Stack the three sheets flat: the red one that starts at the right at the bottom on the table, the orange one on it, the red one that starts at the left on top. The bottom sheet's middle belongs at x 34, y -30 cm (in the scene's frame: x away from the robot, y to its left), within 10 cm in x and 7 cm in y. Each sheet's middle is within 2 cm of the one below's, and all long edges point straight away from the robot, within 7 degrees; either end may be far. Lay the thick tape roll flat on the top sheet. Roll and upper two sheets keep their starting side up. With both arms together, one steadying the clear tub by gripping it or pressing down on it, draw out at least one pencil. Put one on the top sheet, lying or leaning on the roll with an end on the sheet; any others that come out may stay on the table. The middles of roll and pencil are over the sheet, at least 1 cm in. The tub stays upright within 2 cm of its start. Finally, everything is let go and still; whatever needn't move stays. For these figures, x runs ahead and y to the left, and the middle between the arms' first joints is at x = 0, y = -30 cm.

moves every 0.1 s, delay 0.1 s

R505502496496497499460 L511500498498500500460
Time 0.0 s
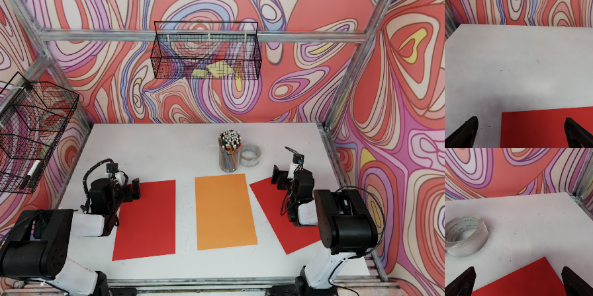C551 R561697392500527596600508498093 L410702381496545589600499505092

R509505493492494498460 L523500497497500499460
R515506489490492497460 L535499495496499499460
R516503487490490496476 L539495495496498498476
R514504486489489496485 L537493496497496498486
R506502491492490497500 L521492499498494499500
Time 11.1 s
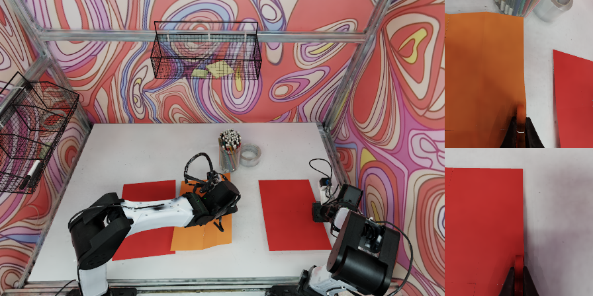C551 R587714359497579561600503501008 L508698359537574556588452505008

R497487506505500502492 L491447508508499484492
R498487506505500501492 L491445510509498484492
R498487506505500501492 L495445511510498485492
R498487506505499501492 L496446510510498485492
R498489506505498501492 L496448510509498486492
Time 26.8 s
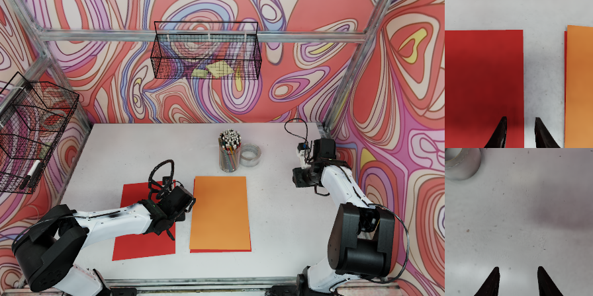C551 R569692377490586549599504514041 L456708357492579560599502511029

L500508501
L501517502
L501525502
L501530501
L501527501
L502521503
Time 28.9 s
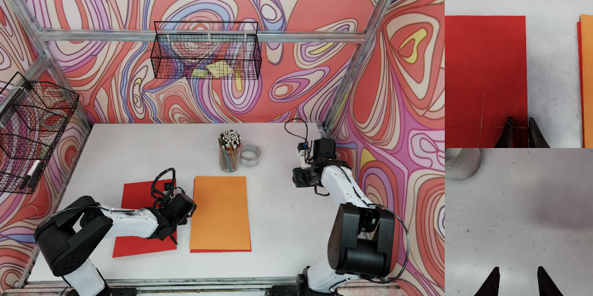C551 R569692377490586549599504514041 L456718359492577564599501512016

L500510494496502501500
L500510494495502501484
L500510494495501501484
L497511492495501502492
L497511492495501502492
L496510493495501502492
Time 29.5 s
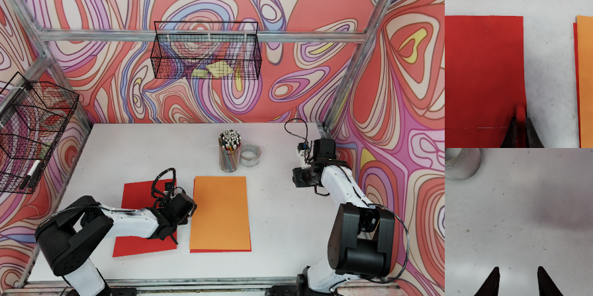C551 R569692377490586549599504514041 L457718360493576564599499512008

L496503492495501502492
L496495492495501502492
L498473490495501502492
L500450488496501502492
L501454491497501502492
L500467495
L497487495
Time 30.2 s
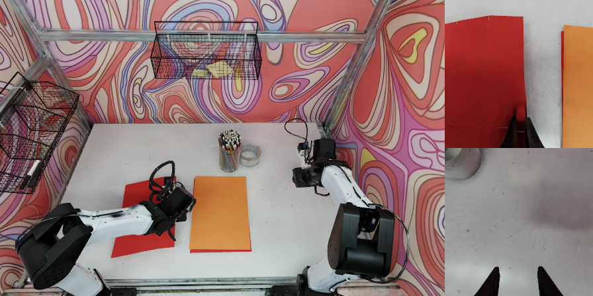C551 R569692377490586549599504514041 L458707358494579561600500510008

L496494495
L500492498
L501490500
L502489502503499499492
L502489504503498498492
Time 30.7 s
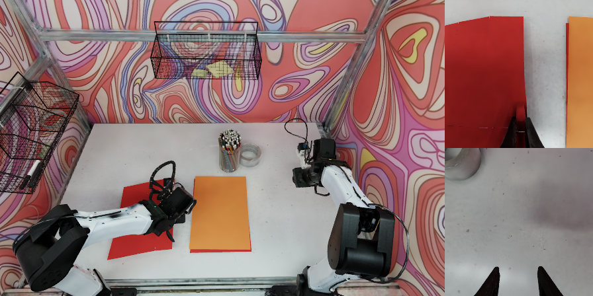C551 R569692377490586549599504514041 L456709355492581558599504509008

L502489505504498498492
L501493504503499499492
L499497503
L499499502
hold
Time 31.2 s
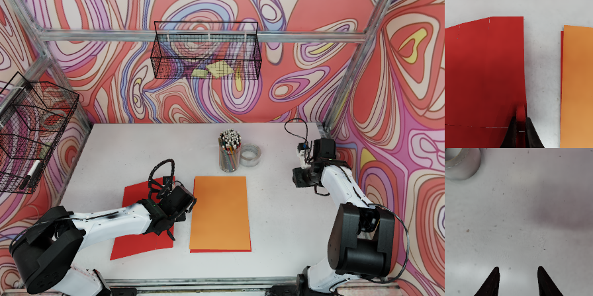C551 R569692377490586549599504514041 L457706356492580560599502511008

hold
hold
hold
L505492505
L510484508500502498492
L523479510500503498492
